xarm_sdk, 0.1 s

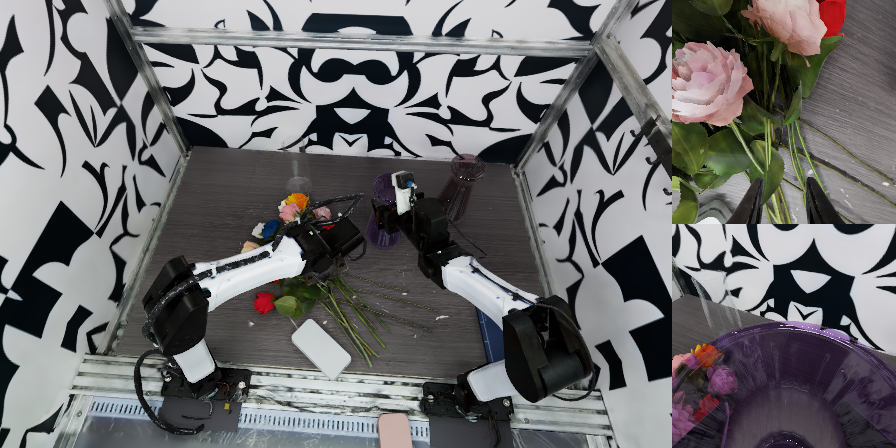R 421 -104 210, 86 42 -30, 44 -90 1, 74. L 265 41 113, 33 -4 -94, 38 -91 17, 28. Camera -121 -2 928, 54 3 -84, 6 -100 1
right.set_servo_cartesian([421.2, -103.8, 210.4, 179.0, -72.5, 27.0])
right.set_gripper_position(691)
left.set_servo_cartesian([265.2, 41.3, 112.9, 169.7, -16.6, 25.4])
left.set_gripper_position(259)

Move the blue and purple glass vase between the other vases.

right.set_servo_cartesian([430.9, -91.3, 226.7, 177.7, -81.5, 28.3])
right.set_gripper_position(303)
left.set_gripper_position(252)
